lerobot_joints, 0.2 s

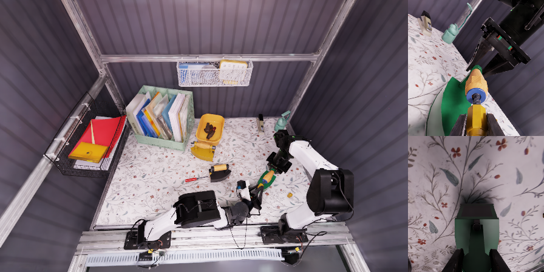R joints -2 90 67 -66 0 44, 274 -314 102, 0 0 -100, -72 -69 0, 24. L joints -80 135 62 76 -36 -38, 183 -218 101, 71 -71 2, -55 -53 65, 19. Camera -118 57 883, 63 -2 -78, -4 -100 0
{"right_j1.pos": -1.8, "right_j2.pos": 90.4, "right_j3.pos": 67.2, "right_j4.pos": -66.1, "right_j5.pos": 0.4, "right_j6.pos": 43.9, "right_grip.pos": 28, "left_j1.pos": -80.5, "left_j2.pos": 135.5, "left_j3.pos": 61.5, "left_j4.pos": 76.3, "left_j5.pos": -35.6, "left_j6.pos": -38.2, "left_grip.pos": 21}

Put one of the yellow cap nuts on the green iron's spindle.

{"right_j1.pos": -1.8, "right_j2.pos": 90.4, "right_j3.pos": 67.2, "right_j4.pos": -66.1, "right_j5.pos": 0.4, "right_j6.pos": 43.9, "right_grip.pos": 17, "left_j1.pos": -80.5, "left_j2.pos": 135.5, "left_j3.pos": 61.5, "left_j4.pos": 75.8, "left_j5.pos": -35.6, "left_j6.pos": -38.2, "left_grip.pos": 14}
